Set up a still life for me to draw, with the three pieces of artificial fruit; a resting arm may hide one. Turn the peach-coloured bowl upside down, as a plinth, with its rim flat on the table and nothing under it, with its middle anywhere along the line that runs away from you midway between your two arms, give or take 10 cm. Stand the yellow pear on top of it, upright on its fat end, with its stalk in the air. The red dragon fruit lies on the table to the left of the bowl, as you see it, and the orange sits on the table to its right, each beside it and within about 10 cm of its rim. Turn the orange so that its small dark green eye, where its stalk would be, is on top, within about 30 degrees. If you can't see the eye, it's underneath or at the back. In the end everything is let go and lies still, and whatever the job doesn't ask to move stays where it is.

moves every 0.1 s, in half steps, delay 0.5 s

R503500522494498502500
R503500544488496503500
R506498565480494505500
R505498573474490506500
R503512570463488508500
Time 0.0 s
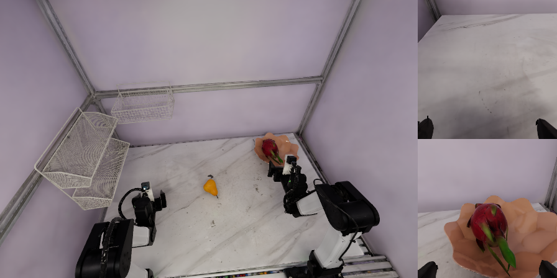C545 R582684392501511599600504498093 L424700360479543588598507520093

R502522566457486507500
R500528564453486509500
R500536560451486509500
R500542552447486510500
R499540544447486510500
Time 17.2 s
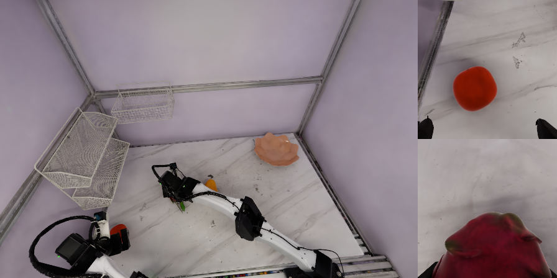C545 R449705374467574559593514534081 L404686309485578561597498525093

R502504504
R502504502
R500504500
R500502500500500500514
R500502498500500500512
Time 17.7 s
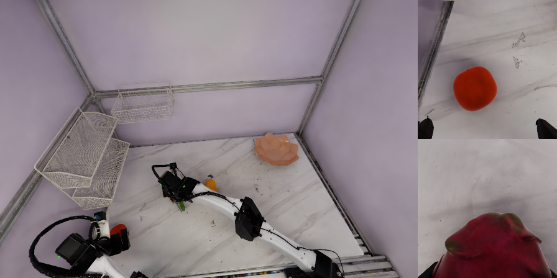C545 R450705374468573560593514533081 L404686309485578561597498525093

R502502498498500500510
R500494498
R496482500
R496482502
R496480502
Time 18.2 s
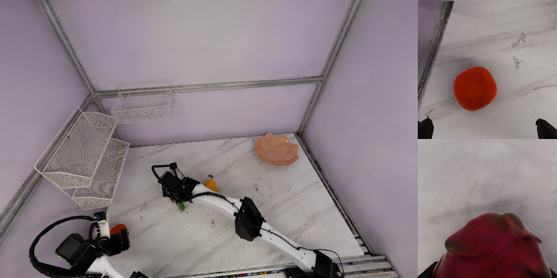C545 R450705375468572561594514532087 L404686309485578561597498525093

R496486500
R500496500
R502504498
R502506498
R502506498
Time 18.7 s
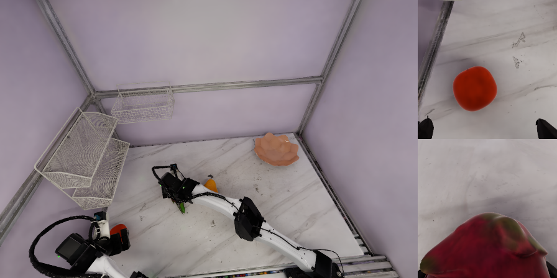C545 R450706375469573561594513532092 L404686309485578561597498525093

R502506498
R502504498
R502504498
hold
R498494502
R498488502
R496486502
R496488502
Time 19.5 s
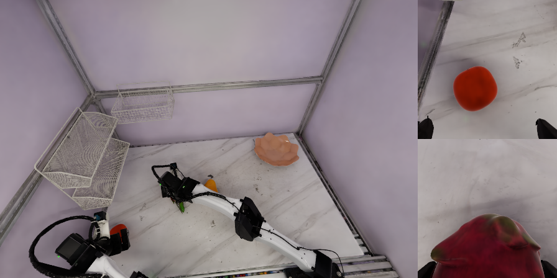C545 R450706374469573561594513532092 L403686309485578561597499525093

R496488504
R496488504
R498492502
R502508500
R504514498
R504514498
R504514498
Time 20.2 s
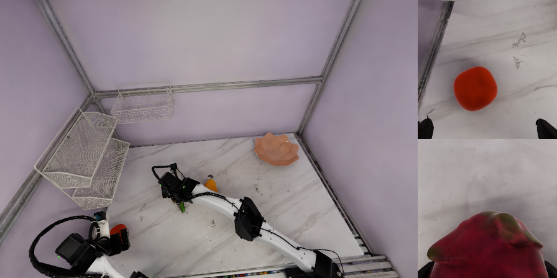C545 R450705374468573561594514532092 L403686309485578561597499525093

R504512500
R502504500
hold
hold
R498492502
R496490502
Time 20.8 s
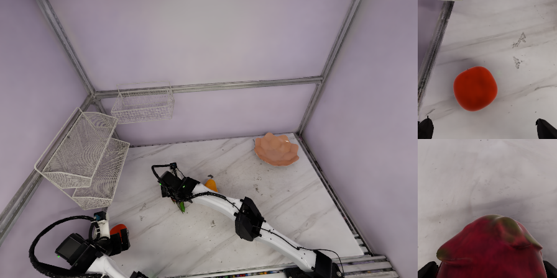C545 R450705374468573561594514532092 L403686309485578561597499525093

R498490502
R498490502
R498492502
R498492502 L491524507506500502500
R498492502 L483548517512500503500
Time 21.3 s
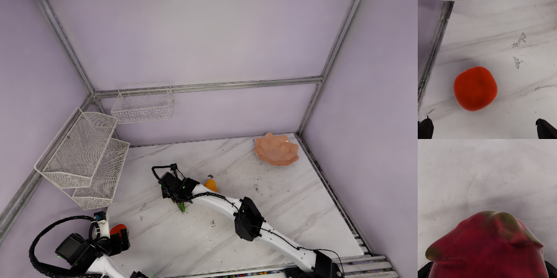C545 R450706374469573560594513532092 L403686309485578561597499525093

R500494500 L478568525516500503500
R502506500 L476568532520502505500
R504514498 L471552538523502510500
R504512498 L469538540525502512500
R504510498 L474514536523502514500
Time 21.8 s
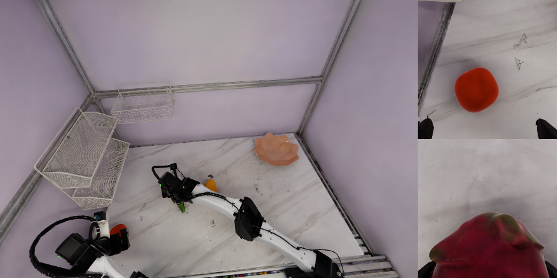C545 R450705375468573561594514532092 L403688309484578561597499525093

R502510500 L476508534521502513500
R502510500 L482506533517504511500
R502508500 L488512527516504507500
R502510500 L494510524514504505500
R500508500 L497506522512504505500
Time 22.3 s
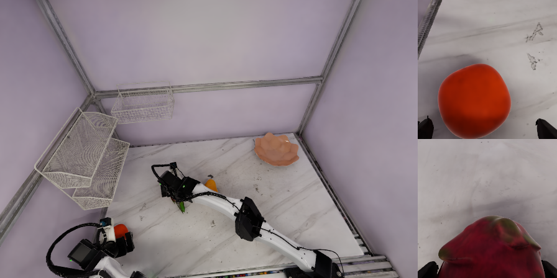C545 R449704375468572561594515532092 L400704313485575565596496527093

L499504522510504505500
L501508520510504503500
L501512516508504501500
L501512514506502500500
L503506514506504502500
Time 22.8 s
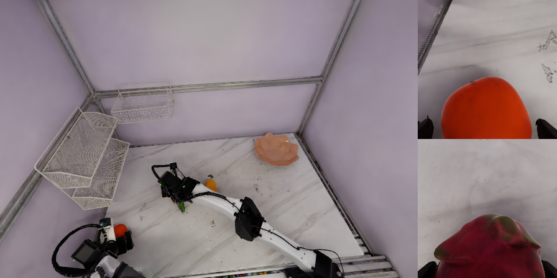C545 R450705374468573561594514532092 L397707316481570569596498528093

L505500510506504502500
L506500506
L506502504
L508504503
L510504501
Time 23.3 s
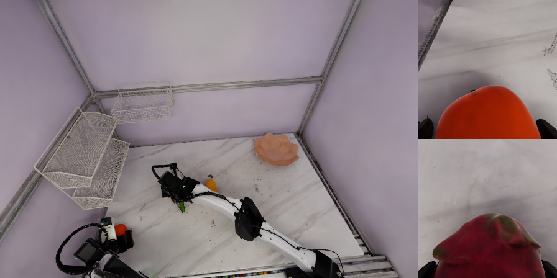C545 R450705374468573561594514532092 L396710318481568571596498527093

L510502501
L508500503
L506498502
hold
hold
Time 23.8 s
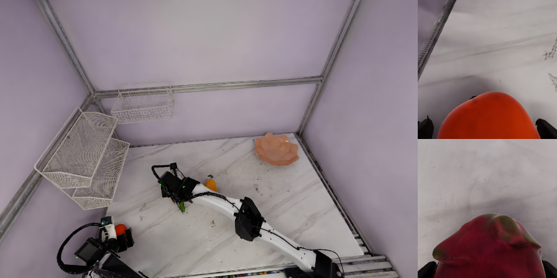C545 R450705374468573561594514532092 L395710319480567572596500527093

hold
hold
L498500500500500500460
L500500500500500500460
L500500500500500500476
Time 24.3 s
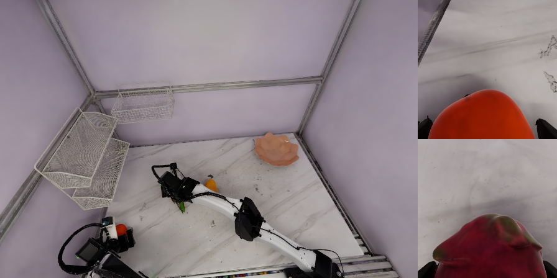C545 R450705375468573561594514532092 L396710319482566573597498526093

L498500500500500500479
L498500500500500500480
L498500500500500500480
hold
hold
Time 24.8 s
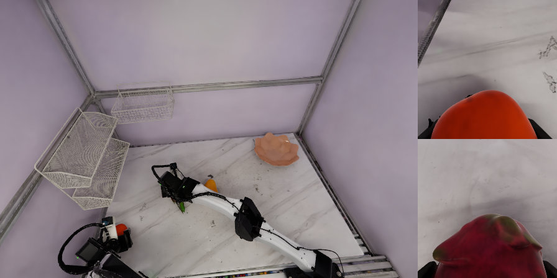C545 R450705375468573561594514532092 L396710320482566573597498525072

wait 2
R504488494 L514486499
R509476489 L530470500
R518456477 L552456498494502500490
R518410471 L567456492486500495490
R528376466499504510500 L577470487475498486490
R540366465497508512500 L575476485469494484490
R546392467493510510500 L557490482469490484490
R562424468490512505500 L548498479469486488490
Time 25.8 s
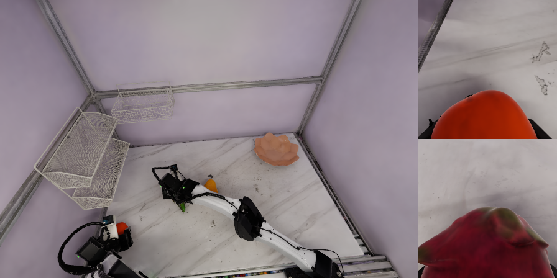C545 R451710374471575559594511532092 L399706321482564575597501523071

R579454465484512499500 L539498481471486490490
R593468460478512495500 L539486487474488494490
R570464467482510499500 L521486489480486499490
R574454473484510503500 L519484491484484501490
R584456476484510503500 L522482493484486501490
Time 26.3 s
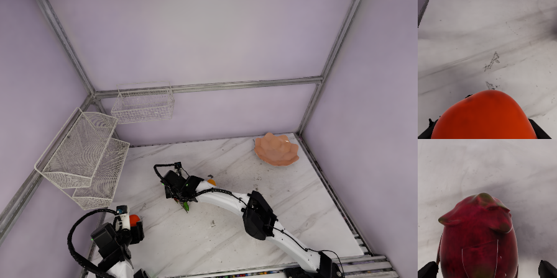C545 R458697368472576558595513529092 L414696323489568572599500514071

R600460471480510501500 L532478498484488503490
R578460477484508501500 L518476499488486503490
R578460477486508503500 L516480499490484503490
R582468471484508501500 L520482497488484503490
R600474467480508499500 L530476502490488505490
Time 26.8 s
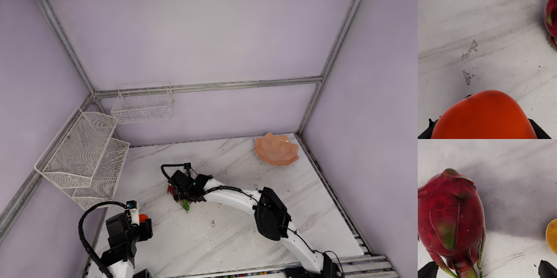C545 R471694362479583552597512521092 L424694323494577563599497513071

R580470475484508501500 L520476503494488506490
R582468477484508501500 L518478503495486508490
R586472474484508499500 L524480504493486508490
R602478469480508497500 L536472508495488508490
R586480472484506497500 L522472507500486506490
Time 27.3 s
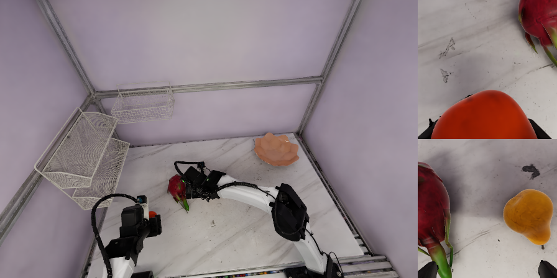C545 R487691359483588545598512513092 L436690325498582557599496509071

R588478474484506499500 L524474508502486506490
R590480472482506499500 L532476508503486508490
R604482471480506497500 L547474513503490508490
R586482474482504497500 L531476514503488508490
R586482474482502497500 L529476516507486509490
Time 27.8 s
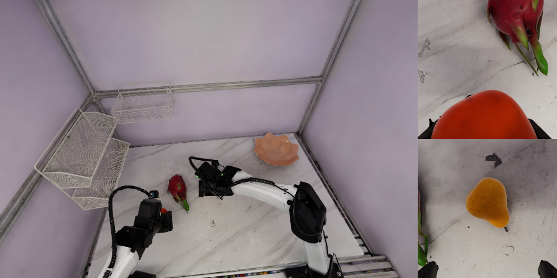C545 R500688358487590540599512507092 L446688327499584554600497507071

R588486470482500497500 L537476517509486509490
R602488469478502495500 L555476520511490509490
R586486472482500495500 L537476519511488509490
R584484474482500497500 L536478525516488507490
R588488470480500497500 L544478527520488507490
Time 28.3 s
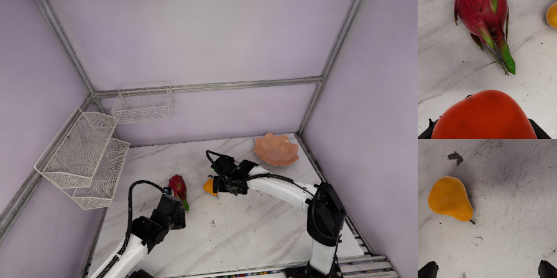C545 R515685358490593535599512499092 L458686328500585553600496505071

R602490469476502494500 L562478532522492505490
R584490470480500497500 L546478531522490505490
R580490467480498497500 L546476535524490504490
R583490465478498497500 L550478535526490504490
R594488466476500496500 L568482537526492504490
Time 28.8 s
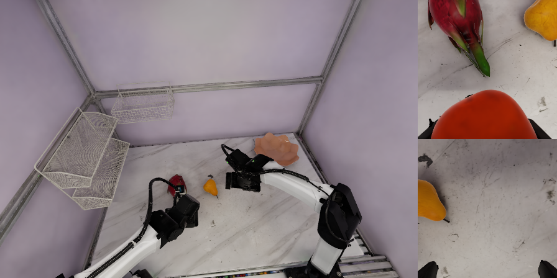C545 R529683358493596528599510493092 L470685329500585553600498503071

R580488469480500497500 L550482533524492504490
R576486467480498499500 L550484533524492502490
R576482469480498499500 L554484534524492502490
R586478472478500501500 L570490537526494504490
R572476475482500501500 L554488532522494503490
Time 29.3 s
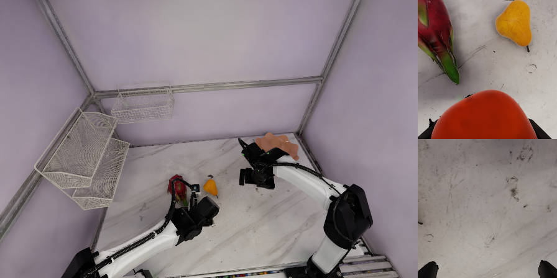C545 R547682360496598520599507485092 L486686332500581559600500500071

R568478475482498501500 L550490533522494501490
R570484473480498501500 L554490534524494502490
R580486473478500501500 L570496535524496502490
R566490474480500501500 L554496530522496503490
R556494470480496501500 L552498530520496503490
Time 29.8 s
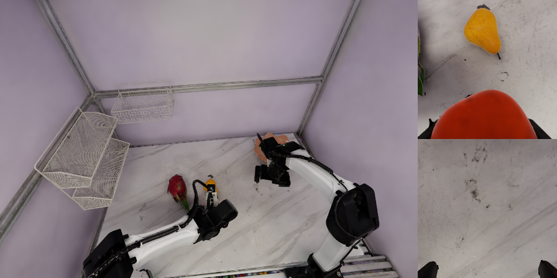C545 R562682361500599512598503479092 L498688335502577563600500498071

R548496465482492501500 L556498532520496503490
R556494468484494503500 L572504535520496501490
R544494469486496503500 L552502528518496503490
R522494471488494503500 L548508525518496503490
R500496472490492503500 L550512527518498503490
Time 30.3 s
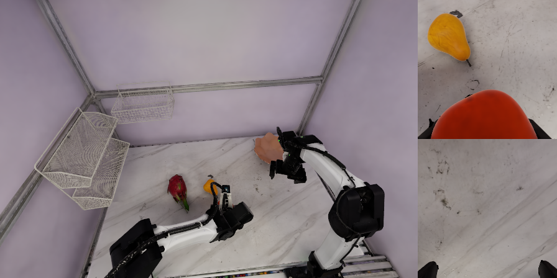C545 R578679363502600506597500474092 L512692338504573568600499495071

R494496472490492503500 L562518530518500503490
R494496474490494503500 L546516525516500505490
R494496474490496503500 L535514522514500505490
R493496478492496503500 L525512522514498505490
R495496484494498504500 L525514522514498505490
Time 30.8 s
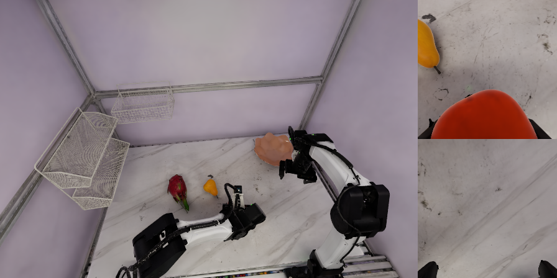C545 R586679362502600503596499474092 L524696341507571570600499492071

R495496490 L521516517512498507490
R496496496 L515512515512498507490
L507502515512496505490
L503500512512496505490
L501502512512496507490
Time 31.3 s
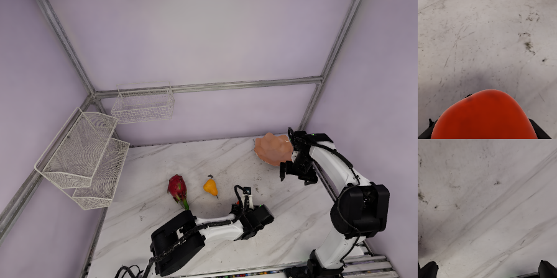C545 R586679360502600499597498476092 L534703344510569571599498489071

L499508512512496507490
L497512512510496507490
L497512512510496507490
L495508510509496509490
L493504510509496509490
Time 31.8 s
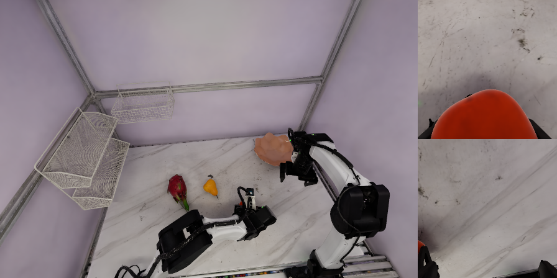C545 R586678358501600497597499476092 L537706345511569572599497488071

L491500509509496509490
L491498509510496507490
L491498509509496509490
L489498507509494509490
L489500507507494509490
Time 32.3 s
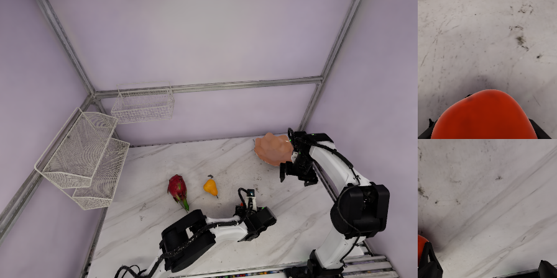C545 R586678358501600497597499476092 L538709345511569572599497487071

L492498505506496506490
L496496504
L496496502
hold
hold
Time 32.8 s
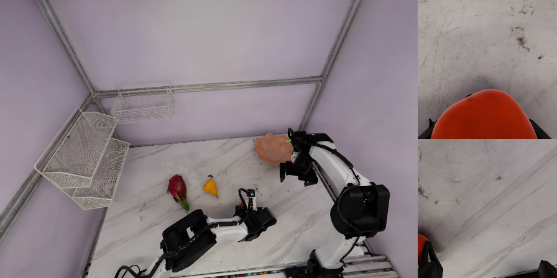C545 R586678358501600497597499476092 L538709346510567573599499488071

hold
hold
L500500500500500500522
L502498500500500498522
L502498500500500498517
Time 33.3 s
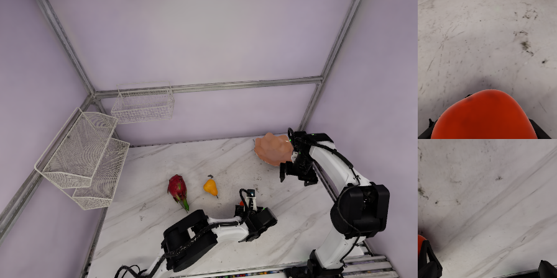C545 R586678359501600498597499476092 L537709346508566575599501489071

hold
hold
hold
hold
hold
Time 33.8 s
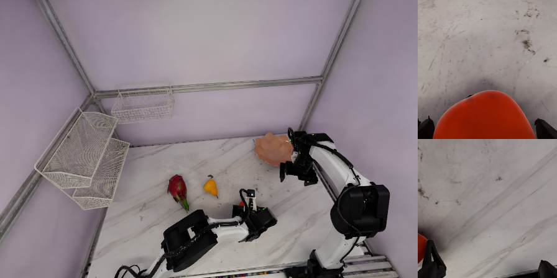C545 R586678359501600498597499476092 L537709346507566575599501489091

L501488492
L499476486
R482506497500494500500 L498456472
R462510491498488502500 L494436464
R439518486494480504500 L470416466
R425526479488476503500 L448406472502494496500
R437528478486482503500 L439424484502492498500
R435534476482482503500 L423446489502486502500
R435542476478482503500 L408466496502480504500
R432546473474482500500 L398474497502478506500
